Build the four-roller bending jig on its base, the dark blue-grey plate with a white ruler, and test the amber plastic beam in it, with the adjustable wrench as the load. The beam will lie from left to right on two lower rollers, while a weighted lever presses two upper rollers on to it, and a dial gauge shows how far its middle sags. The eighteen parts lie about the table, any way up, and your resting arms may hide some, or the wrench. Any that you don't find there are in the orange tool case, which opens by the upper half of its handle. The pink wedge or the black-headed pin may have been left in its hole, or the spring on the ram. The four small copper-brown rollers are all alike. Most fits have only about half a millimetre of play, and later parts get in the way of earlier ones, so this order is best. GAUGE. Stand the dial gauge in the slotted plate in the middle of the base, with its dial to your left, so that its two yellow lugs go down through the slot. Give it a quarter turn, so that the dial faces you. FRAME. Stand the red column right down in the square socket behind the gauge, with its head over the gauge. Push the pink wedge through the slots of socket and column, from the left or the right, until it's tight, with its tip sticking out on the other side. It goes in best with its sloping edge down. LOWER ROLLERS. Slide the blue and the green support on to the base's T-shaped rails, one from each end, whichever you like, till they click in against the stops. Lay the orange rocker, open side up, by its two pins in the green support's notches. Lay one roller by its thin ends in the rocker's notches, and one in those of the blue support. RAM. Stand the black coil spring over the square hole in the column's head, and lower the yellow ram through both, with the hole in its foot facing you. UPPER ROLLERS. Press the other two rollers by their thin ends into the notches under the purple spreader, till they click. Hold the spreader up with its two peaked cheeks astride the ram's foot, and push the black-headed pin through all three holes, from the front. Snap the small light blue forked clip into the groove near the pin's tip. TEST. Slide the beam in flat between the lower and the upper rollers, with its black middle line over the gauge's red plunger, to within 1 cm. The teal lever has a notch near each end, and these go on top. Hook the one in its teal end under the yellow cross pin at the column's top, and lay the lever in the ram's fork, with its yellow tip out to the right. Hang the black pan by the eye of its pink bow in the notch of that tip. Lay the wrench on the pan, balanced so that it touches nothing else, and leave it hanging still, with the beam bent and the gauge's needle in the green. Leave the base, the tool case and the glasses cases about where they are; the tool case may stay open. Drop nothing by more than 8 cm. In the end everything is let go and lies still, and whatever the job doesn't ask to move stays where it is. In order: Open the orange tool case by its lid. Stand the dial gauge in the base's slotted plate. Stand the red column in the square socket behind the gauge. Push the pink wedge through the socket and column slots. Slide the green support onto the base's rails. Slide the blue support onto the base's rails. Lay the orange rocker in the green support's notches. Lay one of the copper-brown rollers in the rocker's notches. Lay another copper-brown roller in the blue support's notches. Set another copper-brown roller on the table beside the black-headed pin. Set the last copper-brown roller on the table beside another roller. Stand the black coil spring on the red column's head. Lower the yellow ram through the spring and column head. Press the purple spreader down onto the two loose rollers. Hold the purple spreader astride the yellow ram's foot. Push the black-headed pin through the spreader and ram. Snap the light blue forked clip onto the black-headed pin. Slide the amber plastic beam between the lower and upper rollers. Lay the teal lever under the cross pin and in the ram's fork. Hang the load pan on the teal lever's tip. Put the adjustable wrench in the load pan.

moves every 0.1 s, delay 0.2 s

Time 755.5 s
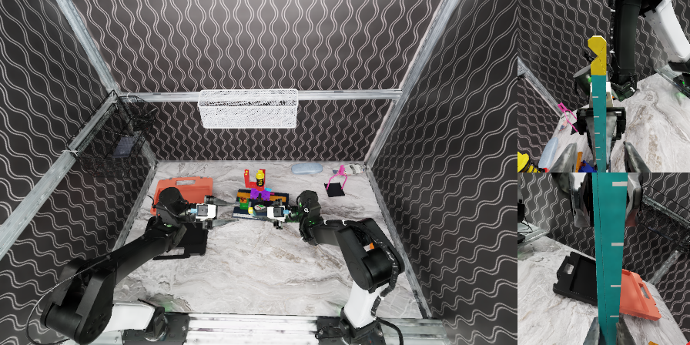C548 R490666350400499500501454589014 L481648340600499498499545411042

hold
hold
hold
L502498501501497499500
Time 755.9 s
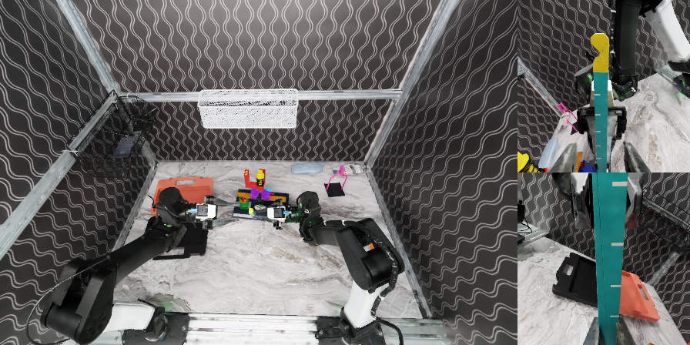C548 R490666350400499500501454589014 L481648340600499498499545411042

L505496502501494497500
L507496501502493497500
L508493502502492497500
L506492503503493497500
L506493504502495497500
L506495504502496498500
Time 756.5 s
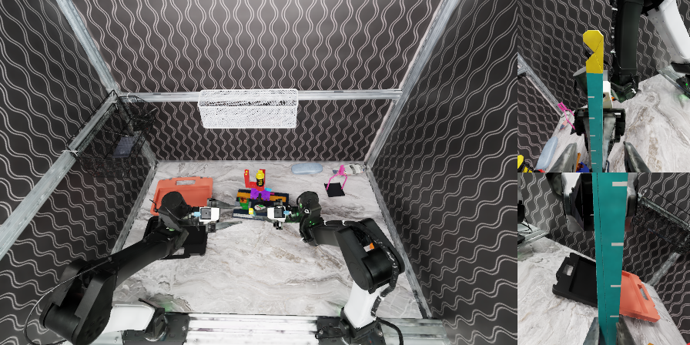C548 R490666350400499500501453588014 L483648338600497502503545411042

L506496504501497499500
L507497505
L508498505
L507498506
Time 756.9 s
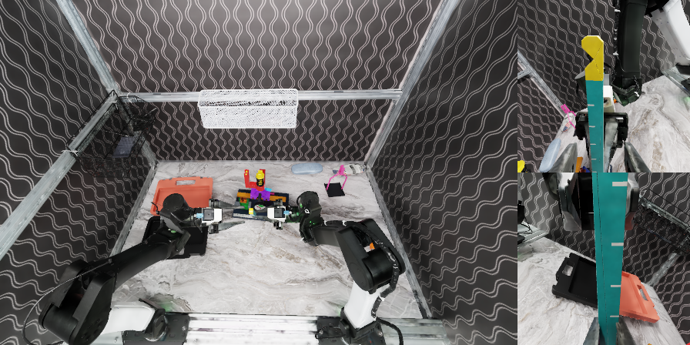C548 R490666350400499500501453588014 L485648338600496503505545411042

L508498507
L509498508
L509498508
L510497508
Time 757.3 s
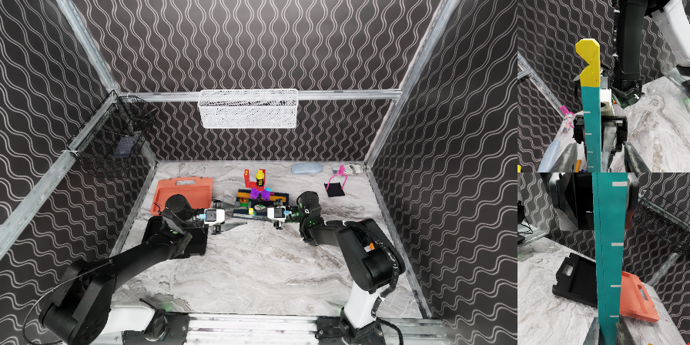C548 R490666350400499500501453588014 L487648337600496503505545411042

L510495509502498499500
L509494509502498499500
L509495509502498499500
L509493508503498499500
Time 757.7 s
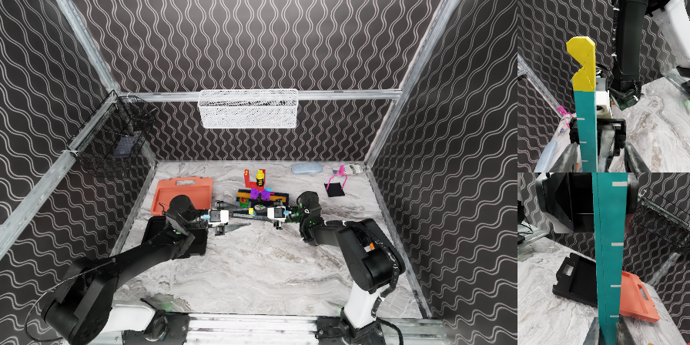C548 R490666350400499500501454589014 L490649337600497503504544410042

L507493508503498499500
L505493508503498499500
L503494508503498499500
L503495508503498499500
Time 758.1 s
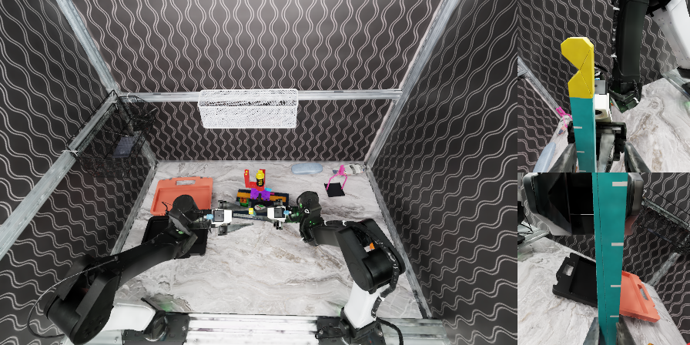C548 R490666350400499500501454589014 L491648337600496503504544410042

L503495508503498499500
L503495508503498499500
L502494506503498499500
L501495503
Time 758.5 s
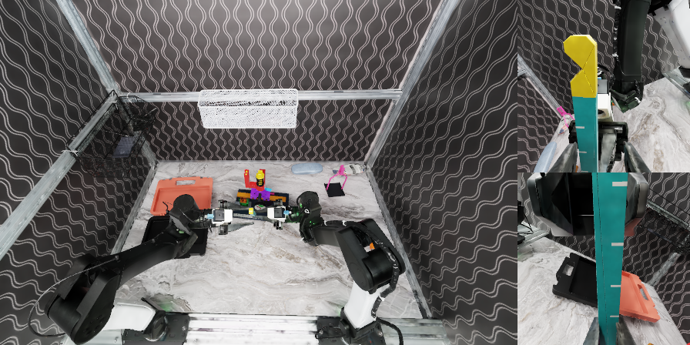C548 R490666350400499500501454589014 L492648338600496504505544410042

L500497501
hold
hold
hold
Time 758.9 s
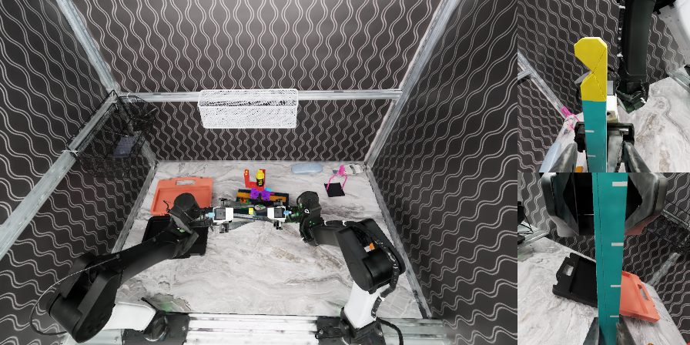C548 R490666350400499500501454589014 L492647339600496505506546411042

hold
hold
L500500500499501500460
L500500500499501500460
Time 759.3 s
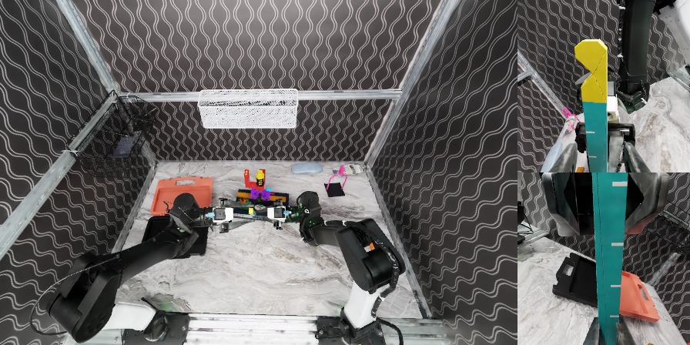C548 R490666350400499500501454589014 L492647339600496505507546412042

L500500500499501500480
L500501500499500501487
L500500500500500500487
L500500500500500500487
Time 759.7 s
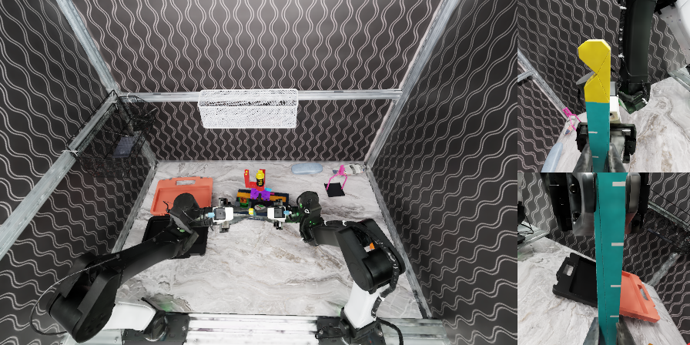C548 R490666350400499500501453588014 L492647339600495505507546412014

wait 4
R500500500500500500516
R500500500500500500516
R500500500500500500514
hold
hold
hold
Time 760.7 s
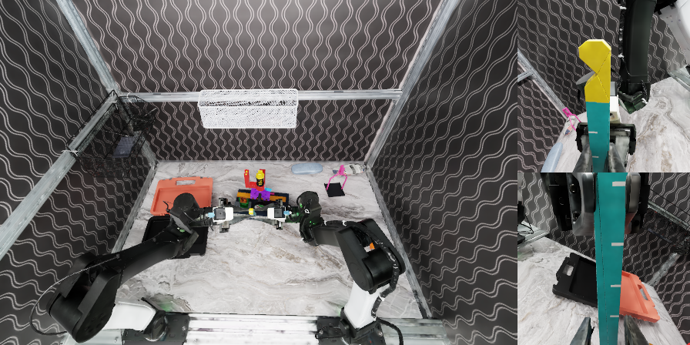C548 R490666350400499500501453588028 L492647339600495505507546412014

R503500500
R507500499
R513501498
R519501497500498500500
R522500497
R522499496
R517499495500497500500 L499501503499496503490
R513499495 L498501506499492505490
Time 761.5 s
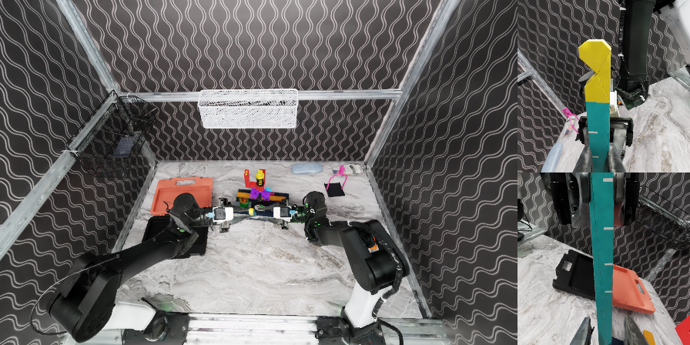C548 R496666351400499503503454589028 L492647339600495505507546412014

R511499496498501500500 L496492508502486508490
R512501497496504499500 L494481508506481510490
R521501498492509499500 L495472509509477511490
R529501500489514498500 L496473512510475512490
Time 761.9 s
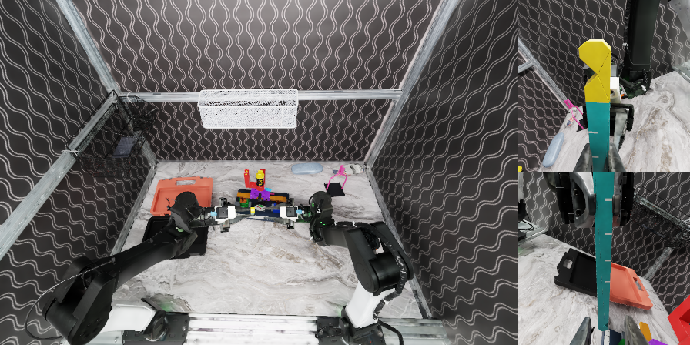C548 R500666351400499504504455589028 L492646341599501514512547413014

R536503502486519498500 L498481517509473513490
R539505502484520498500 L498487521508472513490
R539506502483521498500 L498489523508471513490
R540509502481521498500 L498486524510471512490
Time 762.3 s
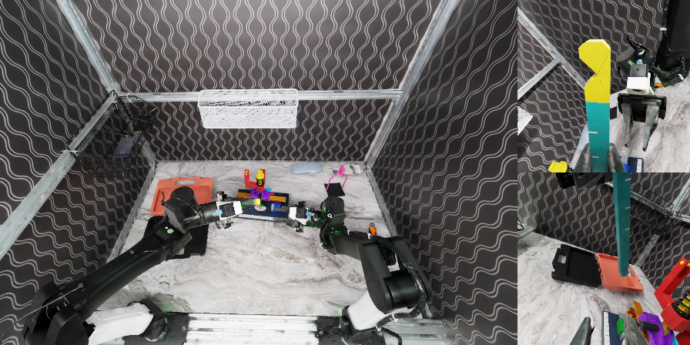C548 R513664350403502524521463590028 L494635343592508538526560424014

R540510501481521498500 L500483525511472511490
R540511500480521498500 L501483528511472511490
R540512500480521498500 L504488531511472511490
R540513499480521498500 L506493532510471511490
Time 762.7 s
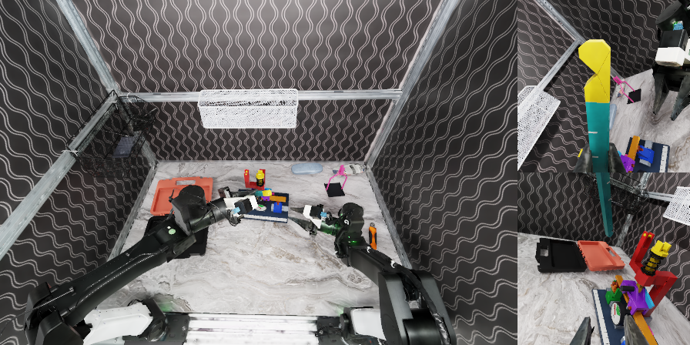C548 R525663350410506543539472588028 L497629347582510557535569437014

R541514498480521499500 L508495532510471511490
R541515498480521499500 L509493533511472510490
R540515497480521499500 L510492534511472509490
R540514497481521499500 L511491535512472509490
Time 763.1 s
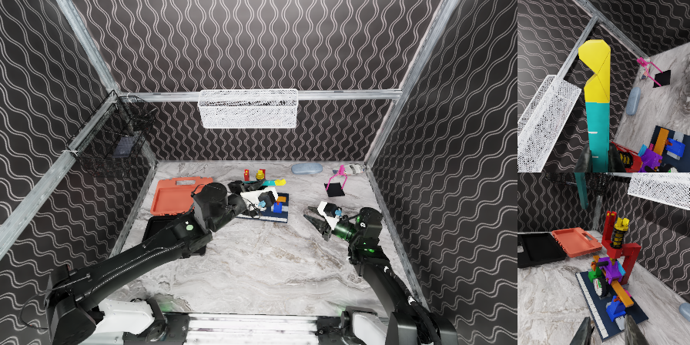C548 R541662350425515564562484577028 L505629357562513577539580455014

R539508498483520499500 L514491536512472508490
R538502500486519498500 L516491536513473507490
R533498501489516498500 L517493535512474507490
R529498500491514498500 L518495534512476506490
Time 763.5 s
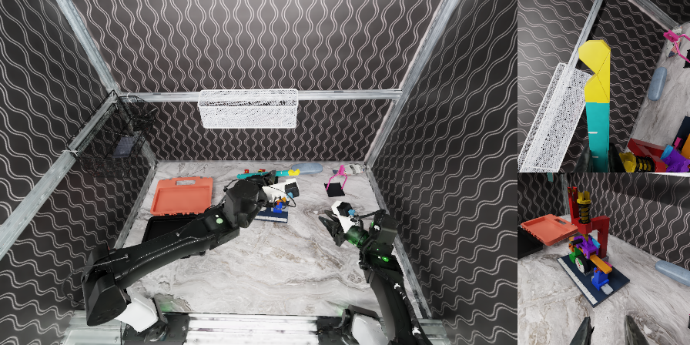C548 R552664349439525575577494564028 L512630366544511589538588470014

R519499500493508499500 L510494523509482504490
R513497500496505499500 L509495521508485502490
R508494502499503499500 L510495519507486502490
R506493502 L510492515507489500490
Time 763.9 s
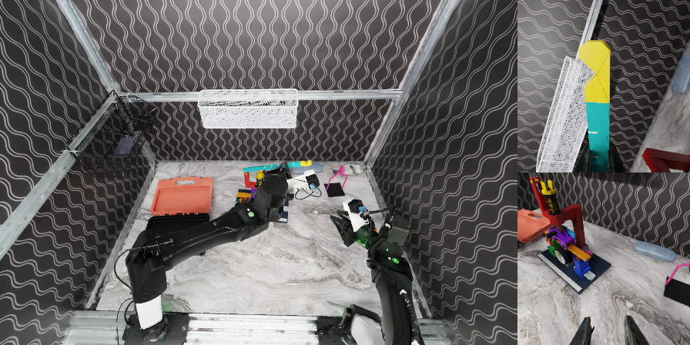C548 R560665349450532580584498554028 L519633375527507596534593484014

R503492502 L511500513505491500490
R502491502 L510503511504493501490
R501491503 L510500510504494499490
R501491503502499498500 L508502508504495499490
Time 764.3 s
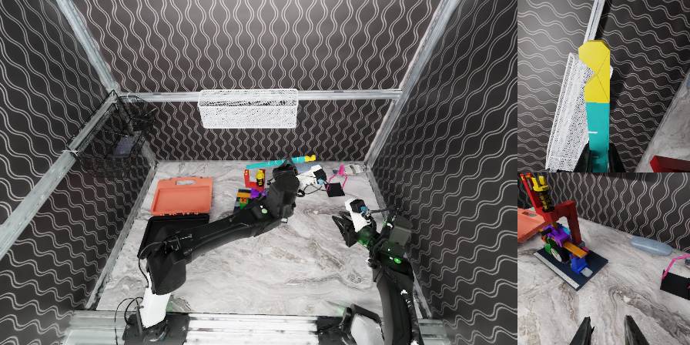C548 R561665349452533581586499552028 L525633381517502598533594492014

R501491503502499498500 L506504505503496498490
R500493502 L505503503503497498490
R500498501 L504504501502499498490
L502504500502499497490
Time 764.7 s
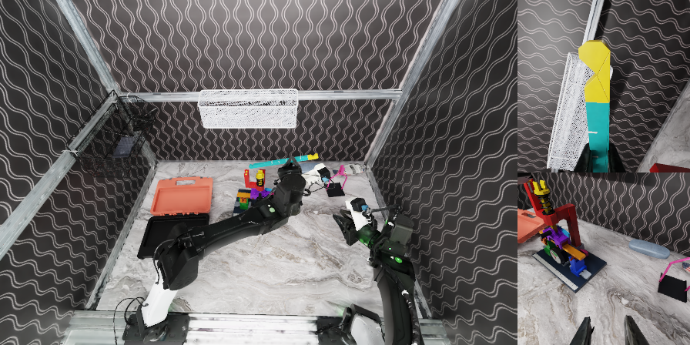C548 R562662349452532582585496552028 L526635383514501599532595495014

L502505499502500497490
L502506499
L502511499
L502514499499500501490
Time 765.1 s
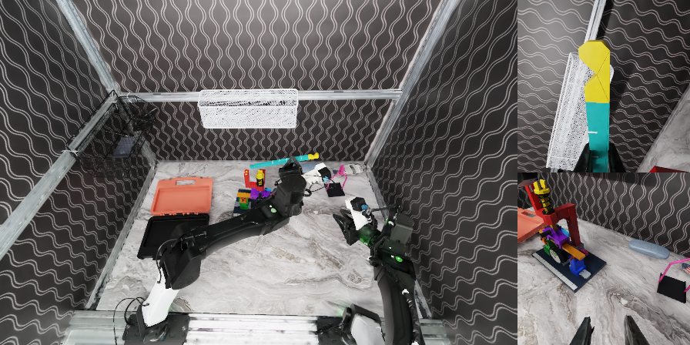C548 R562663349452533581585496552028 L527634383514498599534594497014

L502514499
L502513499
L502513499
L502513499
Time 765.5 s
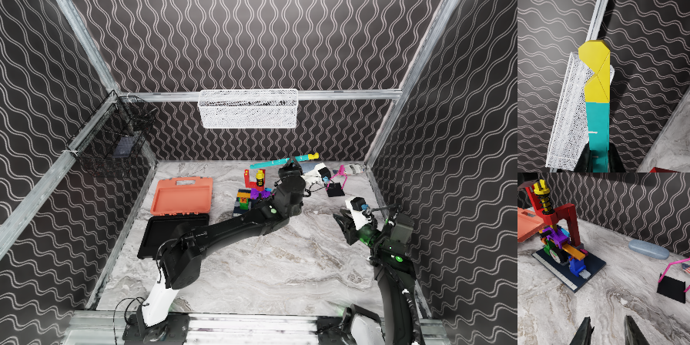C548 R562663349452533581585496552028 L527635383514498599534594497014

L502513499
L502513499
L502511499
L502506500
L500502500
hold
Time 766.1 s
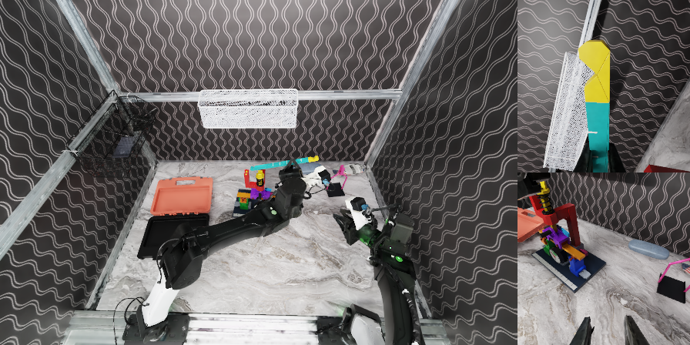C548 R562663349452533581585496552028 L527638383514500599532595495014

L499498500
L499497500
L499497500
L499498500
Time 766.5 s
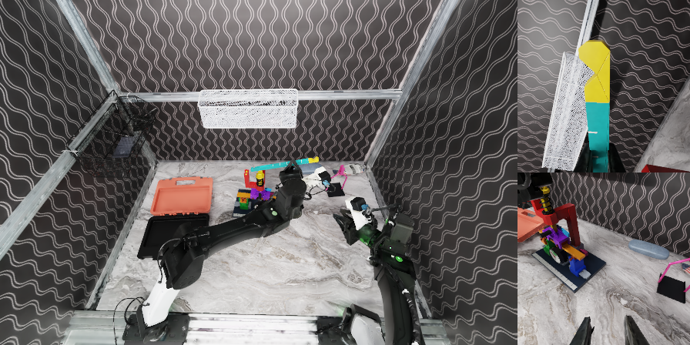C548 R562663349452533581585496552028 L527639383514500599533594496014

L499498500
L499498500
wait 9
R496497502505497502500
R492494505509495503500
R485497512513491505500
R478505518515488508500
R475510527513487509500
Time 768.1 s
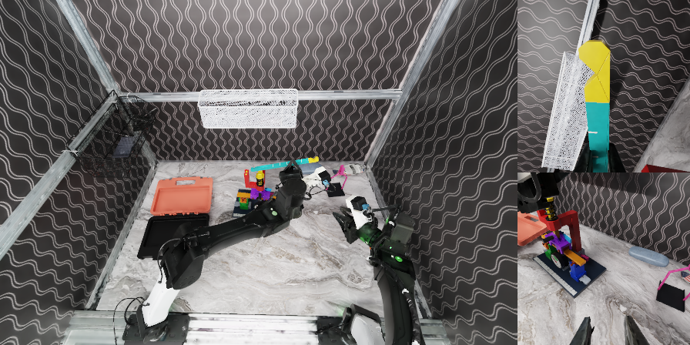C548 R561660351449526582583493555028 L527639383514500599533594496014

R473508532513487509500
R477499532514489507500
R479498532512491506500
R480499533510491505500
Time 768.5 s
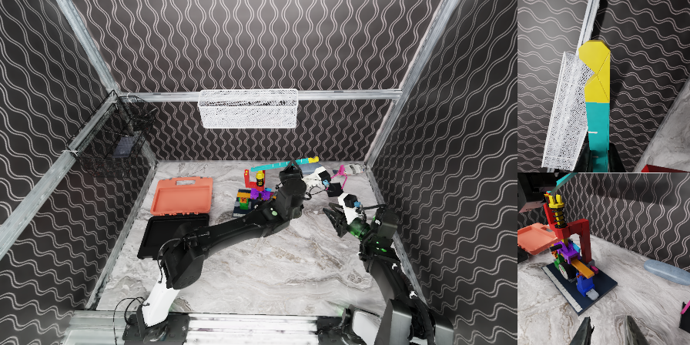C548 R553668361436516575576498565028 L527639383514500599533594496014

R480498535509492505500
R481498538508492505500
R481500538506493505500
R482502537505493505500
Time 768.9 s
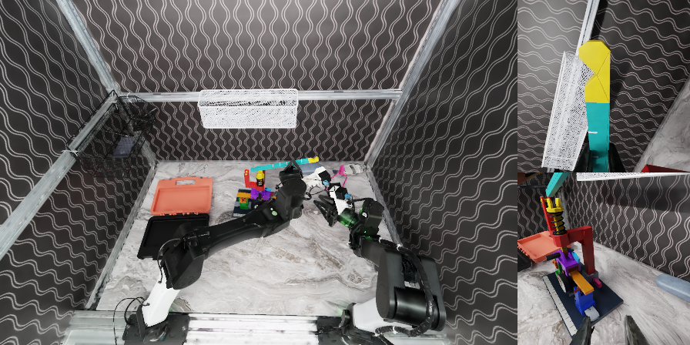C548 R547672374428508569569499573028 L527639383514500599533594496014

R482504537504494504500
R483506535502494504500
R485505529501495503500
R487505525501496503500
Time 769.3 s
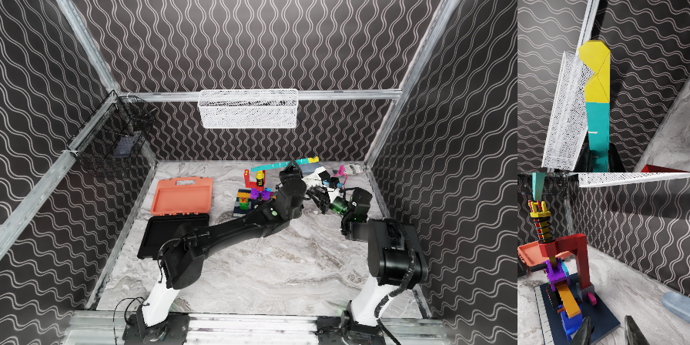C548 R543673386423504564564499577028 L527639383514500599533594496014

R488506521500497503500
R489507519499497502500
R491507512498498502500
R492507509
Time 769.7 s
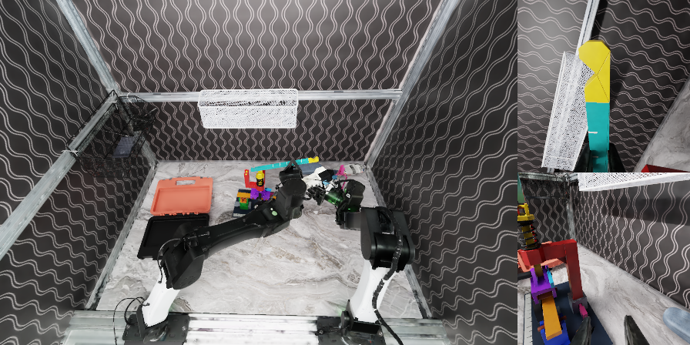C548 R541673395420500561561498580028 L527639383514500599533594496014

R493508509498499502500
R492510510
R492510510
R493509508498499501500
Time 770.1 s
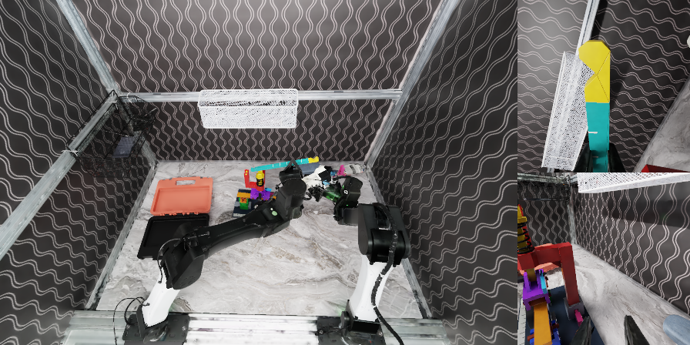C548 R540673398420499560560499580028 L527639383514500599533594496014

R493507508
R494508509
R493510507
R494511504497500501500
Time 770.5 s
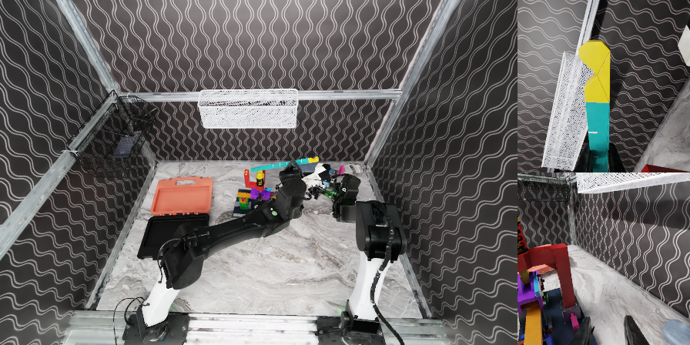C548 R539673400419498559559497581028 L527639383514500599533594496014

R495512501496500501500
R495511501496500501500
R495510501497500501500
R496510501497500501500
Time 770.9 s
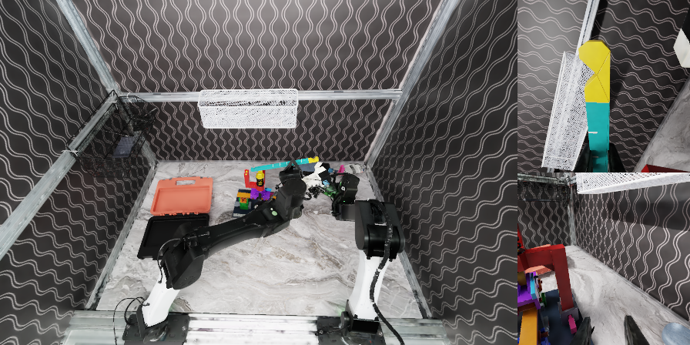C548 R539673401419498558558497581028 L527639383514500599533594496014

R496509501
R498505501
hold
hold
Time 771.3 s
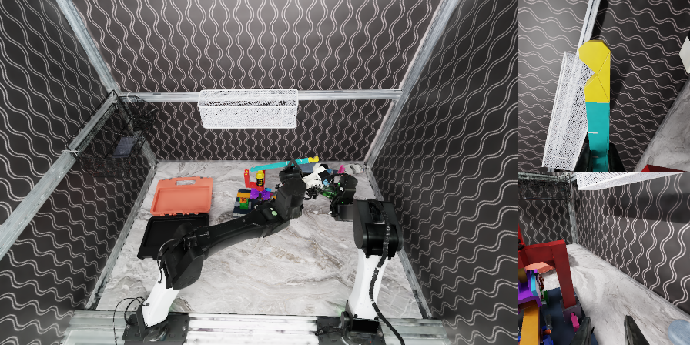C548 R537676401418499557557500582028 L527638383514500599533594496014

hold
hold
hold
hold
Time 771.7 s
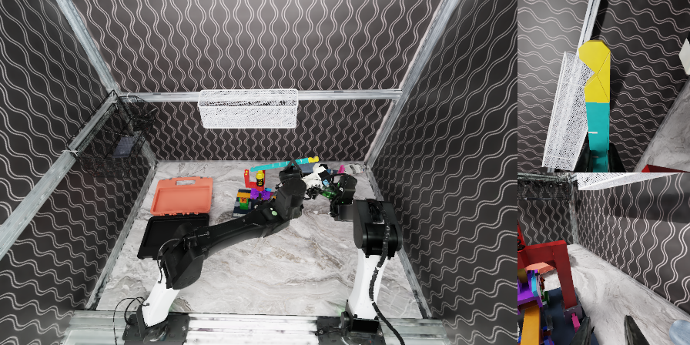C548 R537676401418499557557500582028 L527638383514500599533594496014

hold
L500500500501499500490
L499500500
L499501499501498501490
L498503499
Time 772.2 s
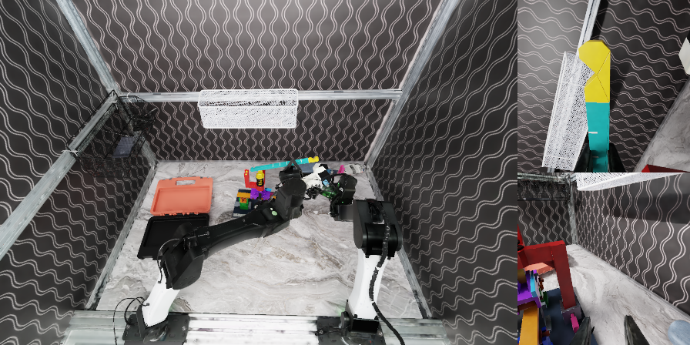C548 R538676401418499558558500582028 L527638383514499599534594496014

L499503499
L499504499
L500502499
L500502499
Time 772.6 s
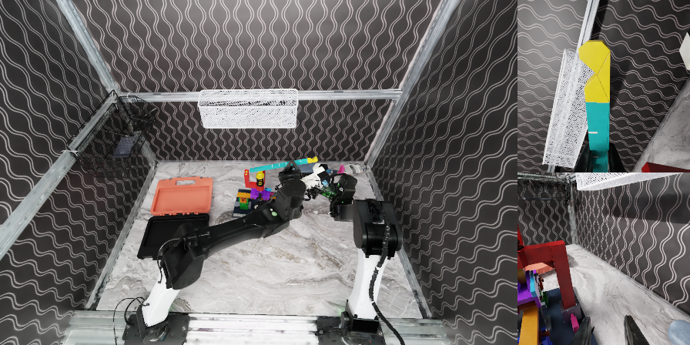C548 R538676401418499558558500582028 L526639383512499599533594496013

hold
hold
hold
L500498499
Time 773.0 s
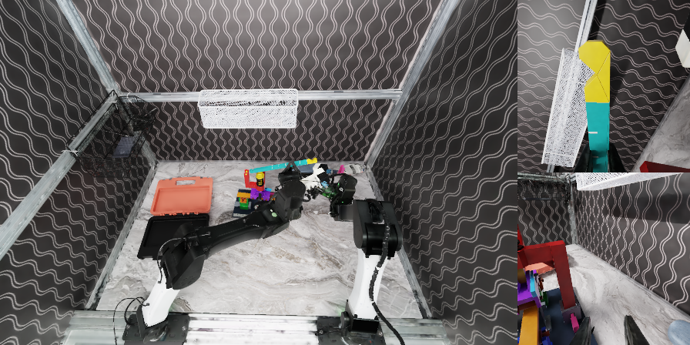C548 R538676401418499558558500582028 L526640383512499599533594496013

hold
hold
hold
hold
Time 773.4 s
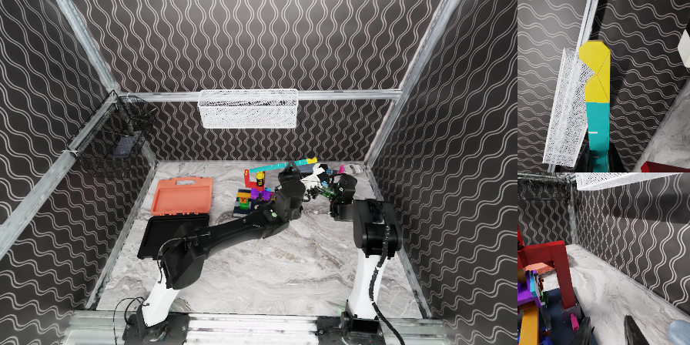C548 R538676401418499558558500582028 L526640383512499599533594497013

L501501499
L501502500501500501490
L501503500
L501504500
L502505500
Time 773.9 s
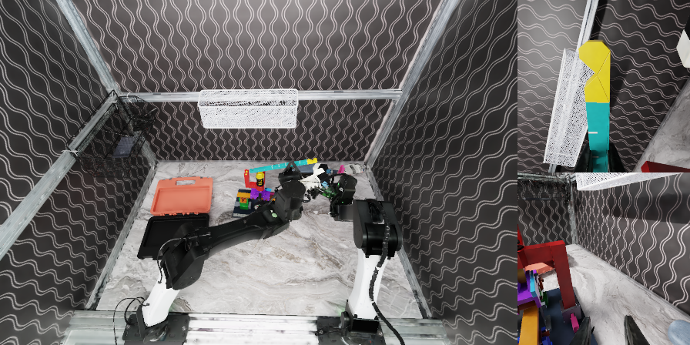C548 R538676401418499558558500582028 L526640382512498599532595498013

L502506500
L502507501
L502509501
L502509502499499501490
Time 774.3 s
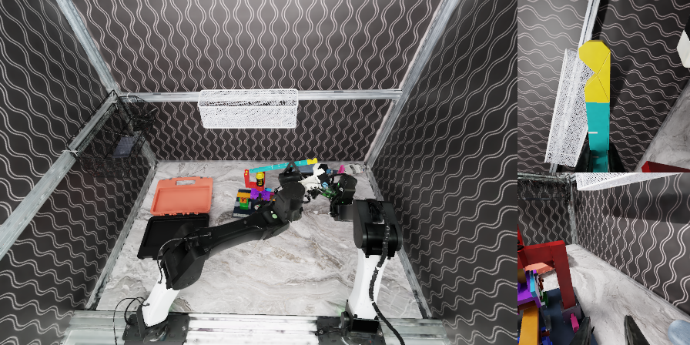C548 R538676401418499558558500582028 L526640382512497599532595499013

L502510502
L502511502
L503512502
L503513502
